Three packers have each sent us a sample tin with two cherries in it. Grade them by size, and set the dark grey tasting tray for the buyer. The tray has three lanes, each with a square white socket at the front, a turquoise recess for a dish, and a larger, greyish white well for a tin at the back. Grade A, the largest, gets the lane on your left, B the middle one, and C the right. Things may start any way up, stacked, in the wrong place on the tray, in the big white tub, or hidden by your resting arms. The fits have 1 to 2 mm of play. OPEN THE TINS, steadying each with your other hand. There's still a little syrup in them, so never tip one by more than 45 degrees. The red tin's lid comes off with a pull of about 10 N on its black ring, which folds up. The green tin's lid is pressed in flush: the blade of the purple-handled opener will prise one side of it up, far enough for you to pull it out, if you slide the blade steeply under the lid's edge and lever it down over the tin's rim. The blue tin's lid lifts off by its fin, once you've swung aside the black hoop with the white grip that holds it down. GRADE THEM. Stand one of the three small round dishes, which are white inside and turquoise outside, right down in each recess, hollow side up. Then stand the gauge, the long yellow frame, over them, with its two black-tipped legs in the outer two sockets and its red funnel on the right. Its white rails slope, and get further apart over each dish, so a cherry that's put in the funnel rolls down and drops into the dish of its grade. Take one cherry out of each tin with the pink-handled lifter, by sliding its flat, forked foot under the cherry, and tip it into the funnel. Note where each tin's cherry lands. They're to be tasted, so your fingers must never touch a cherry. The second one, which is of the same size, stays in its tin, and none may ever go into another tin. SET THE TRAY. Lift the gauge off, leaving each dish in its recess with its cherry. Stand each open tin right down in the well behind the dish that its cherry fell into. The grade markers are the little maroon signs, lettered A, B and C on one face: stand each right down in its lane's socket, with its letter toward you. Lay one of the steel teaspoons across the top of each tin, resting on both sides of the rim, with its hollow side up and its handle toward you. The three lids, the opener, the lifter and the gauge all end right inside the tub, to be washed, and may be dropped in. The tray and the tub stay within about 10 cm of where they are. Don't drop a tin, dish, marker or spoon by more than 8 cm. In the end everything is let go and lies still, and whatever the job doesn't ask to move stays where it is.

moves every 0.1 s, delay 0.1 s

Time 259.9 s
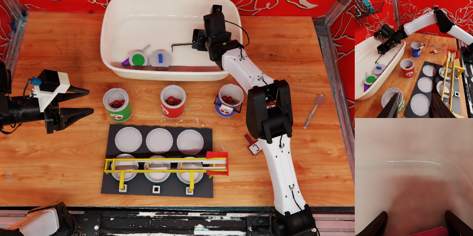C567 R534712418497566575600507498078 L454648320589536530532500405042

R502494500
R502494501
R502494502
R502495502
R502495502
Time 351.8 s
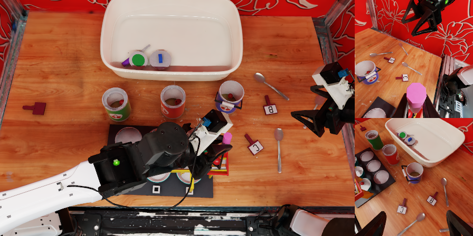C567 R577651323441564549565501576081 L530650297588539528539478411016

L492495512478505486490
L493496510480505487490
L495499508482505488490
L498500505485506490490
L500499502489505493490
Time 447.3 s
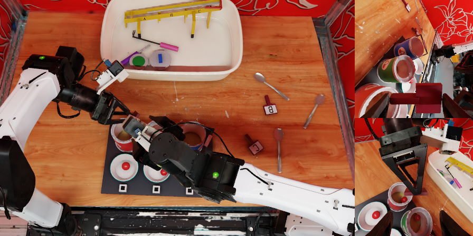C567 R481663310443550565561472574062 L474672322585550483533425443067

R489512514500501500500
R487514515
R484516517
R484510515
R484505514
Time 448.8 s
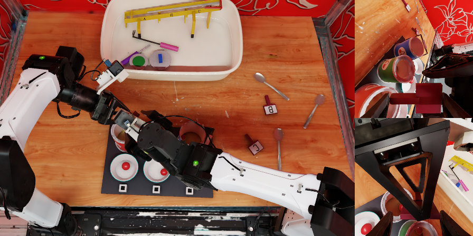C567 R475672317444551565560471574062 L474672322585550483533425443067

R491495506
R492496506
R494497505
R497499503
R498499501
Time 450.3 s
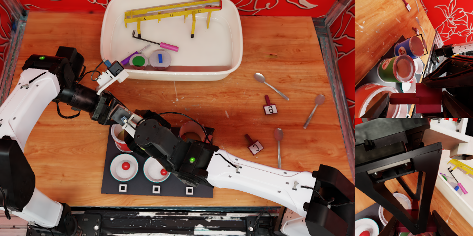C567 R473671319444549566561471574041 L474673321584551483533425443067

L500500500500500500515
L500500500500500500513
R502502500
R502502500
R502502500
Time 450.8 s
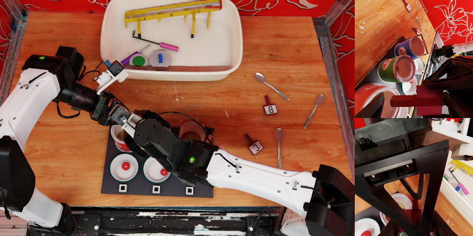C567 R473670319443550566561472574041 L474673322584551483533425443080

R502502500 L487492502
R502502500 L474485504
R502502500 L475484504
R499505490495506499490 L471484504502497503500
R497508480490513499490 L469484500502494505500
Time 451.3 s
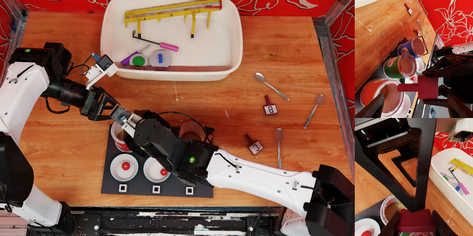C567 R473671319443550566562473574041 L467669324585551486534426442080

R497507482491512499490 L475486500502495505500
R497505478489516499490 L474483502506490508500
R502506478486520498490 L477482502509488510500
R501505473484524498490 L474482503511483513500
R502507467483524497490 L471486505510480514500
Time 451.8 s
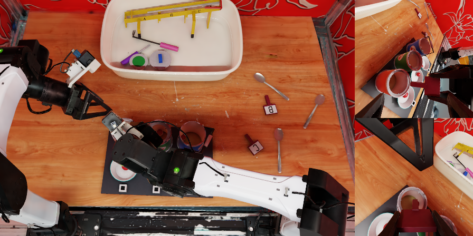C567 R468672310453559565572483567041 L458664325581558498546434441080

R507513466482526496490 L471491507509479514500
R510518468482527494490 L471493509509478514500
R513522469482527493490 L471494510510477514500
R514524469482527493490 L471492510511477514500
R515526470483526493490 L471490511511477514500
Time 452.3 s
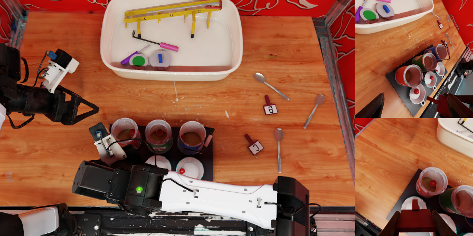C567 R463674297469574560588498548041 L448660324567569525570451447080

R514527470482526493490 L471490512512476515500
R513530471482525493490 L471490511512476515500
R513531473482524493490 L472490511512476515500
R516524480487517493490 L478491512510481510500
R516522483488515493490 L480490511510482510500
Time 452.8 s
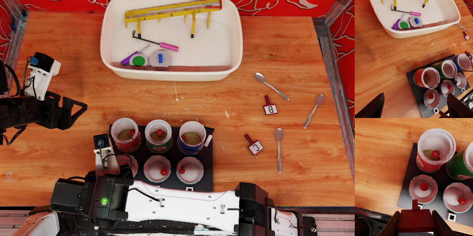C567 R462682288485585550597504522041 L441657324547574548587470461080

R514519485489514494490 L480490510511481511500
R509515488491511495490 L483490509510484509500
R510518489491511495490 L482486509512483510500
R511517491491510494490 L481485510512483510500
R510515493492510494490 L483487510511484509500
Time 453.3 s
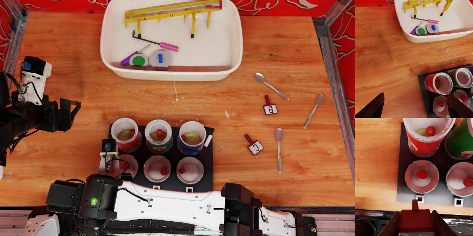C567 R462689283494592539600505503041 L435656324527573562596485476080

R510511496494507494490 L482486510511484508500
R511508497497504494490 L482485511510485507500
R512505499498502494490 L483486510510486507500
R511504500499501495490 L484485510510487507500
R511503501500500495490 L485485509510488506500
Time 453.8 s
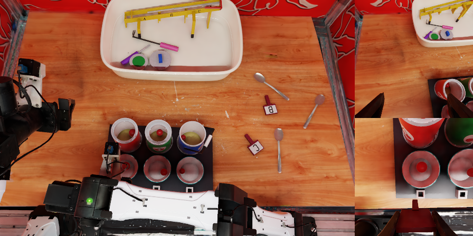C567 R462691281496594534600505497041 L432654324513571569599495487081

R511503501500500494490 L487486509509490504500
R510503501500500495490 L490488509508492503500
R508503501500500495490 L493489509507495501500
R505503501 L495489509506496501500
R502502501 L496489508506497500500
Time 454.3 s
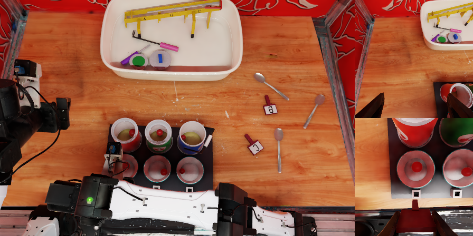C567 R464692281500594533600501496041 L429653324504569572600500495081

L496489508506497500500
L497490507506497500500
R498498501 L498492505504498500500
R498498501 L499495503
R499498500 L500498501
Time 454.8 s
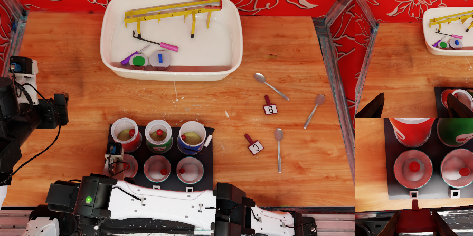C567 R465692281502594533600499496041 L428651326502565576600500498081

R499498501
R499499501
hold
R499504502499502500490
R499509503497504500490
R499515502497503499490
R500519500497503499490
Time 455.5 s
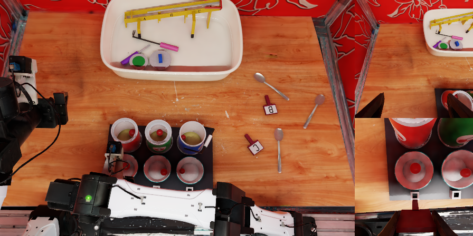C567 R465693282502594533600500495041 L428651326501565576600500498081

R499517497497501500490
R499513496
R499509496
R499505496
R500505496
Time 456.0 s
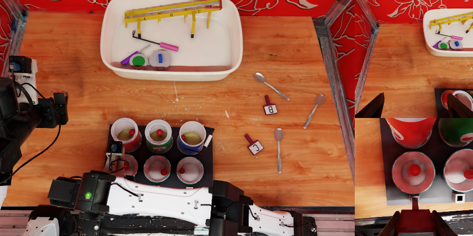C567 R465696283503595532600499494041 L428651326501565576600500498081

R501505496
R500503497
R500502498
R499501499
R500501499
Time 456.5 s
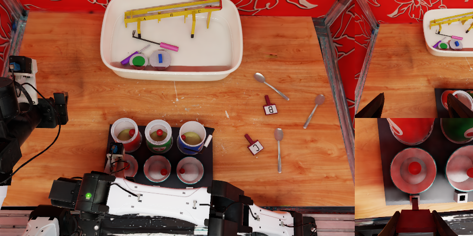C567 R465698282503595530600499494041 L428651326501565576600500498081

R500501498
R500503498
R500504499
R500505499
R500506499
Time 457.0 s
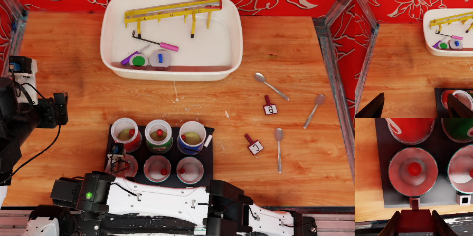C567 R465700283503595530600499493041 L428651326501565576600500498081

R500506499
R500503498
R500503498
R500503499
R500503499
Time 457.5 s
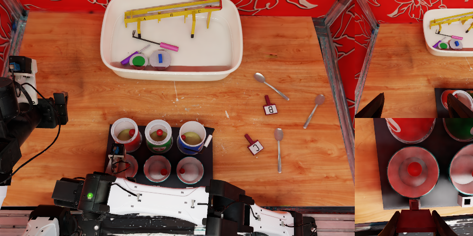C567 R465701283503595530600499493041 L428650326501565576600500498081

R501503499
R501503498
R501503499
R500503499
R500503500
R501503499
R501503500
R501503499
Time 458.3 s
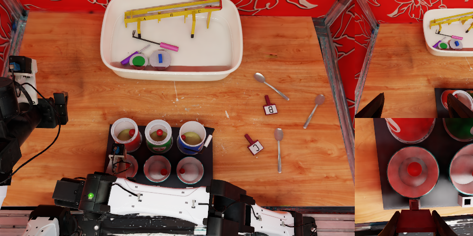C567 R465701283503595531600500493041 L428651326501565576600500498081

R501503500
R500502500
R500502500500500499514
R500502499500500499514
R500502500500500499513
hold
R500496501
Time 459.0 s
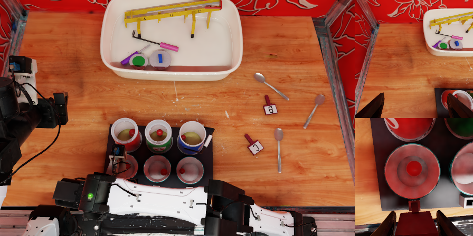C567 R465703282504595530600498493054 L428651326501565576600500498081

R499495501
R499480496
R499464491
R502455489
R508455486
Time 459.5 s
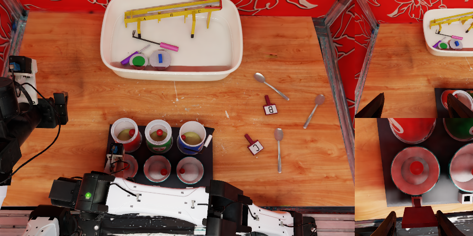C567 R463697282501595530600501492054 L428651326501565576600500498081

R527463491500500496500
R541467498500500495500
R551473504500500495500
R549466508
R537466510501500505500
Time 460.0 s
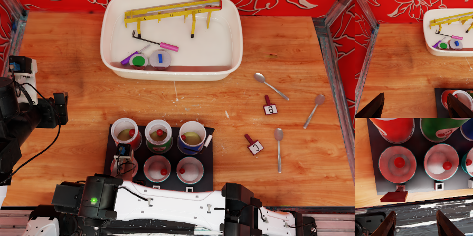C567 R474688279508595529600494492054 L428651326501565576600500498081

R533474513504496507500
R532483513506492507500
R524488510506492505500
R521486514509490508500
R523487517512487510500
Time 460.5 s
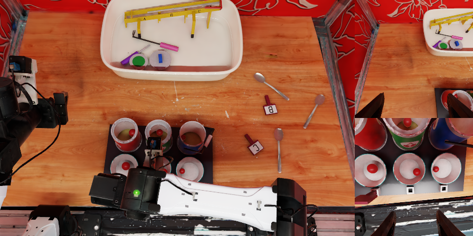C567 R490684281506595530600495495054 L428651326501565576600500498081

R522489515511489507500
R521486517512488509500
R521488519514487510500
R523493517513488508500
R525490518513487508500
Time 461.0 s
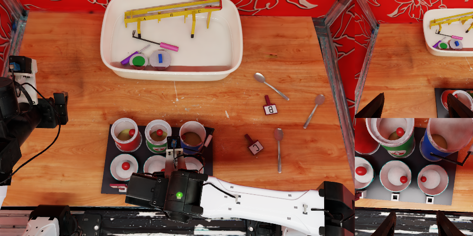C567 R504685284499592538600498508054 L428651326501565576600500498081

R523490519514486509500
R523492518514487508500
R525493518514487508500
R524493519515486508500
R523495518514487507500
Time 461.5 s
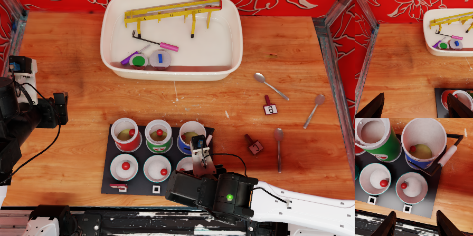C567 R518687288488588547598502522054 L428651326501565576600500498081

R524494518515486507500
R524495519516485508500
R522496517515486507500
R521496516514484507500
R520497515514482507500
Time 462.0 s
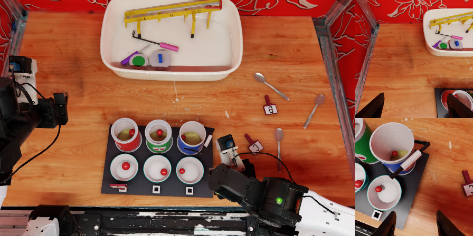C567 R533690293478580555594502534054 L428651326501565576600500498081

R517498513513484506500
R515497510513482505500
R512497510514480505500
R515500510513481504500
R513501508512481503500
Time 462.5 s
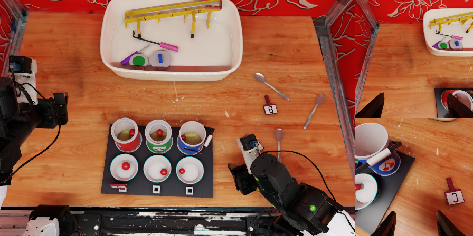C567 R548694298470573561591502542054 L428651326501565576600500498081

R509498507511481503500
R508500507509482502500
R510502507509483502500
R510503508509484502500
R511505508508485502500
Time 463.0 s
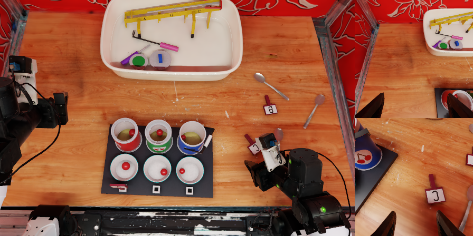C567 R560699301467571562589502545054 L428651326501565576600500498081

R508504508509484501500
R506501510511485501500
R499495509512486500500
R498494511512488500500
R499494511512490500500
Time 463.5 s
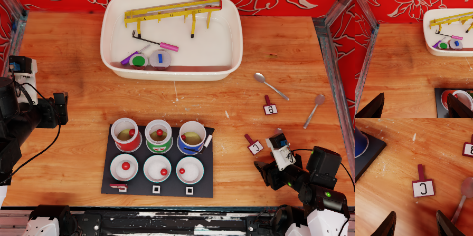C567 R567704302462571559586505550054 L428651326501565576600500498081

R502497512510492500500
R502497511509493500500
R501496511510493500500
R501495511510495500500
R502495510510495499500
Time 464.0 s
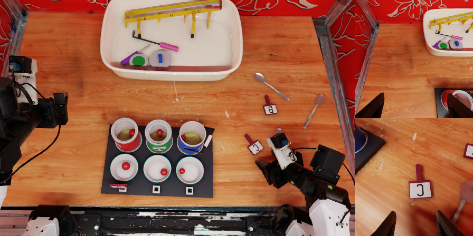C567 R569707304459571558584505553054 L428651326501565576600500498081

R501496510509495500500
R500495509509495500500
R498493507508495500500
R496491506508496500500
R496490506508496500500
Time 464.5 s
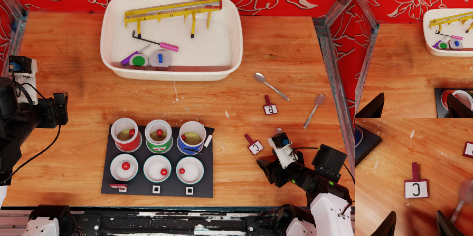C567 R571709304459570558584505554054 L428651326501565576600500498081

R496491506508497500500
R497491506508497500500
R497493505506497500500
R498495503504498500500
R498498501
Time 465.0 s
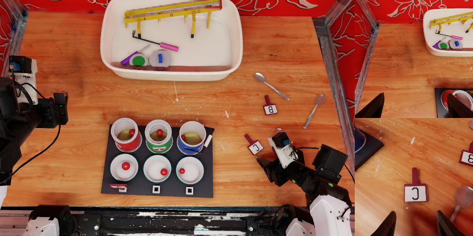C567 R570707306458567561583501556054 L428651326501565576600500498081

hold
hold
hold
hold
R496506506499500500508
R493511511499500501508
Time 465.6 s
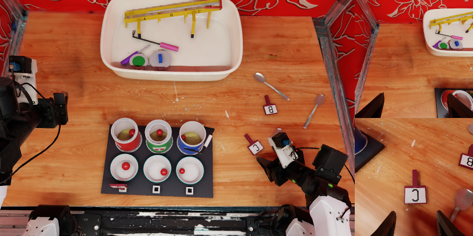C567 R570706306457566562582500557055 L428651326501565576600500498081

R492513514
R498510514500503499500
R502505515502504498500
R503502516503504497500
R502505513501504498500
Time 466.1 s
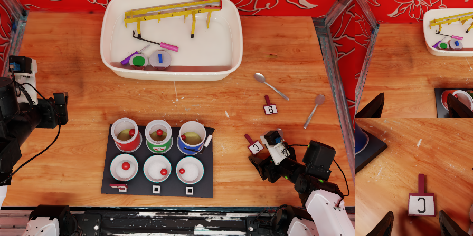C567 R566710309454566560580502560061 L428651326501565576600500498081

R501507511500504498500
R503504509501504498500
R503504509501504498500
R502505509501504498500
R501506508500503499500
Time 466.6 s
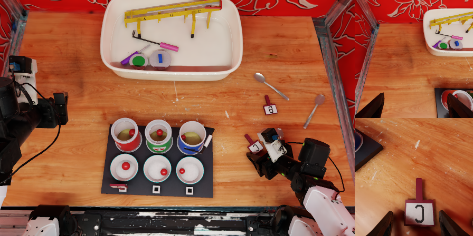C567 R565712312454565560581501559061 L428651326501565576600500498081

R502504507500503499500
R504502505500504498500
R504502503499503498500
R504502502499503498500
R504502502499503499500
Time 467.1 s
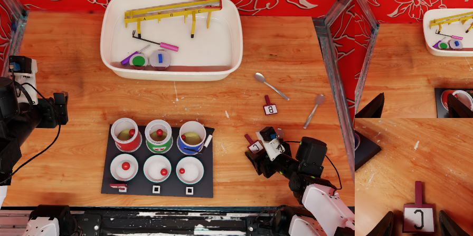C567 R564713313455565561581501559061 L428651326501565576600500498081

R503502501499503499500
R502502501
R501502500
R501502499
R500502499
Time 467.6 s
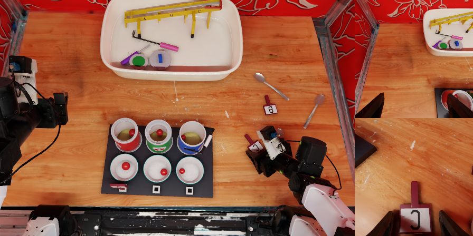C567 R565713314457565562582500557061 L428651326501565576600500498081

R500502498
R500502498
R499502498
R499502498
R499502498
R499502498
